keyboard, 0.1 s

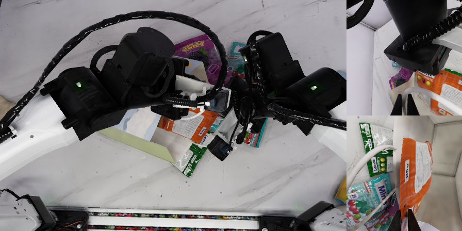R 93 605 235, -48 85 21, -73 -52 44, 10. L 46 527 256, 70 62 36, -12 59 -80, 4. Camera 788, 0 94 35, 100 0 0

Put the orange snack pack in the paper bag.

R> x4 L> x3
